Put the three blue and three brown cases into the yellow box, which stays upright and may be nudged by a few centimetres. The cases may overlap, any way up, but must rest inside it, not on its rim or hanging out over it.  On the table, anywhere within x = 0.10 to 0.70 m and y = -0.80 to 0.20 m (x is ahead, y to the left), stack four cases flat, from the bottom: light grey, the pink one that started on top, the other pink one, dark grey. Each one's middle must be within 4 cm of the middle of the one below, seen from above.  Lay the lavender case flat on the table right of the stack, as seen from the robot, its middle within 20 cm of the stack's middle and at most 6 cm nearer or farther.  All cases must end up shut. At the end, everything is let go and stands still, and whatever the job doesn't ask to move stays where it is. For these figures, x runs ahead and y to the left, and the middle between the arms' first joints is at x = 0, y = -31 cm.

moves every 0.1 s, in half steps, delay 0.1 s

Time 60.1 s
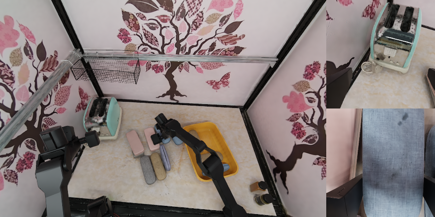C550 R499717367485595528589500545057 L404646329473561575594500534086

R498466500
R500468502
R500468502502500502490
R500468500
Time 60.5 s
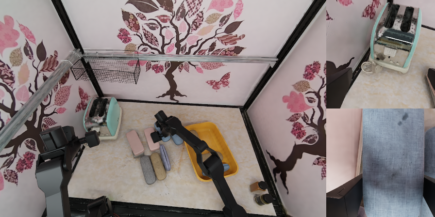C550 R499712367485595528589500545057 L404646329473561575594500534086

R500468500504500502490
R500466500
R500468502504500502490
R500480502
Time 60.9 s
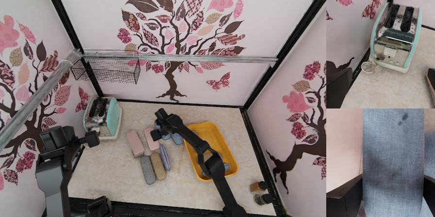C550 R499705367484594530589501545057 L404646329473561575594500534086

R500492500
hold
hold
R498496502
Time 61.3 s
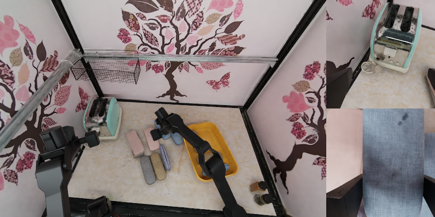C550 R499705367484594530589501545057 L404646329473561575594500534086

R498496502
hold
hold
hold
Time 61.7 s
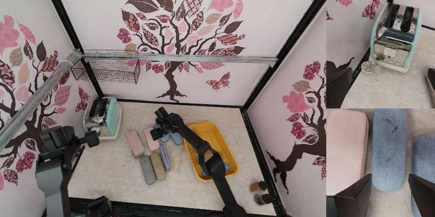C550 R499704367484594531589501545034 L404646329473561575594500534086

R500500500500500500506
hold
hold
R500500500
